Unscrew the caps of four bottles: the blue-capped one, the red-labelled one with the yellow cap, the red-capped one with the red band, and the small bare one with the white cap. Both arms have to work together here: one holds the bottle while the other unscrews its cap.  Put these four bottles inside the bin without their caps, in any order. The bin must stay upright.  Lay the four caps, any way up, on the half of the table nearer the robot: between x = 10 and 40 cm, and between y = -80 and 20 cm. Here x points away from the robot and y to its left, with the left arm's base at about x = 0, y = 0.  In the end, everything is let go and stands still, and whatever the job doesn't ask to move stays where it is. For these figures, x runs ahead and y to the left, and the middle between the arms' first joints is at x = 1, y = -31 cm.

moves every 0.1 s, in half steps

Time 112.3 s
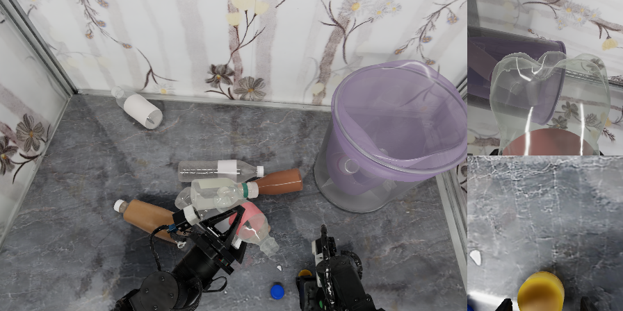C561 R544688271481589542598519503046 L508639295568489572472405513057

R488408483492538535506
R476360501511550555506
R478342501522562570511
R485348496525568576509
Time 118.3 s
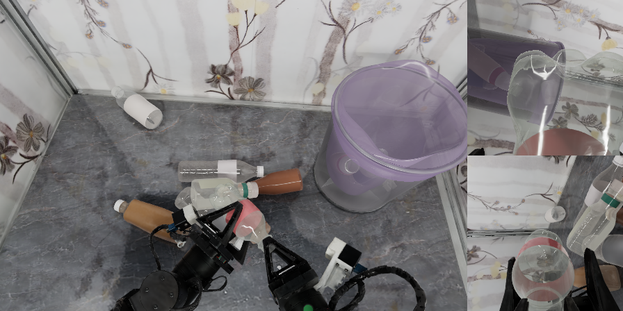C561 R516632280460524588519597482024 L508639295568489573472405512082

R519534506488492483490 L474500485500494498500
R535562510478482466490 L450500470502490496500
R564512533480488464490 L412502468502484496500
R578450543486494467490 L383492480505476493500
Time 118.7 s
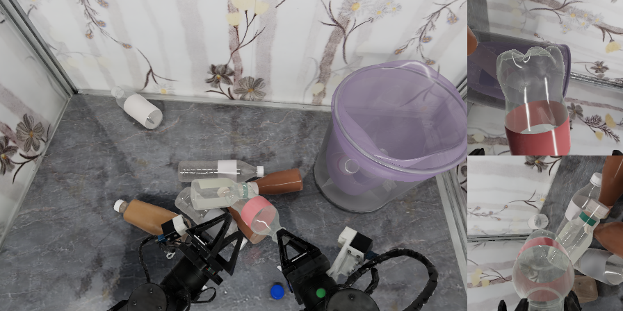C561 R525634286463534587527593475024 L501642290567492574474404513082

R582392549497498474490 L368478512507466491500
R584382548499498474490 L361472537509458489500
R588410544490498469490 L359472553509454489500
R590436546484498464490 L359478553507454491500
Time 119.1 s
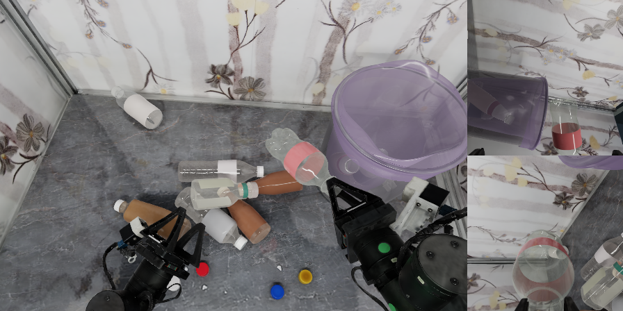C561 R542606298472529592532593481024 L480639295551488585470405505082

R600462546473500459490 L382482540507462491500
R610476543466502454490 L407486529505470493500
R623506552456504451490 L445494515503482496500
R632532557445504448490 L468496506503490496500
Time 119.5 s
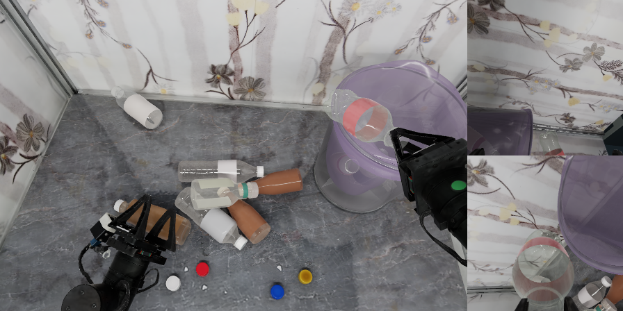C561 R564593309488540591547583470024 L468637301538486591468405499082

R615582571434500452490 L484496498502494496500
R594618577426494456490 L484498498502494498500
R556648582427486464490 L484498498502494498500
R536656582434484470490 L486500498502494498500
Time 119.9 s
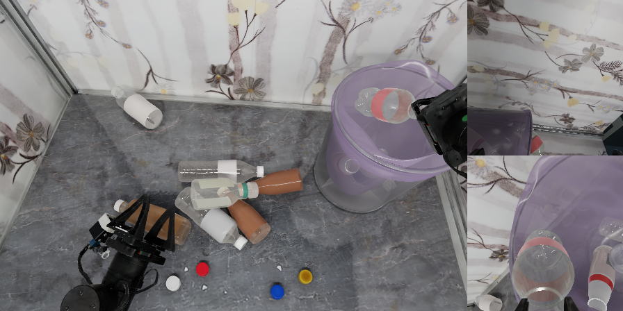C561 R580603328498563577561562451024 L467637300537486592468405498082

R520650564443484477490 L488498499
R512636547451486480490 L490494501
R507622527458488483490 L494494501
R502612520462490484490 L496496500
